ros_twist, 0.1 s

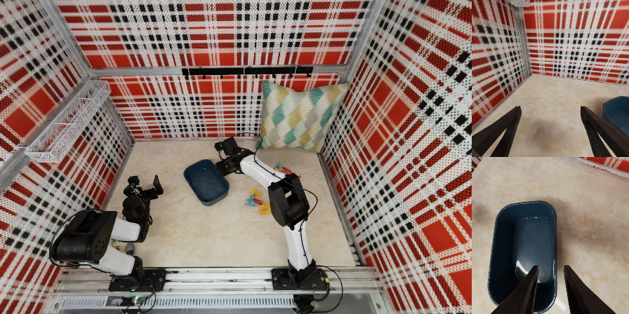R 440 -1 119, 38 44 -81, 56 -81 -17, 35. L 365 332 149, 98 21 -5, 21 -98 3, 87. Camera -124 -75 889, 64 0 -77, 0 -100 -1

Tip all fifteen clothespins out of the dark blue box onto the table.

right_twist: {linear: {x: 0.000, y: 0.000, z: 0.000}, angular: {x: 0.00, y: 0.00, z: 0.00}}
right_gripper: {position: 0.036}
left_twist: {linear: {x: 0.000, y: 0.000, z: 0.000}, angular: {x: 0.00, y: 0.00, z: 0.00}}
left_gripper: {position: 0.087}
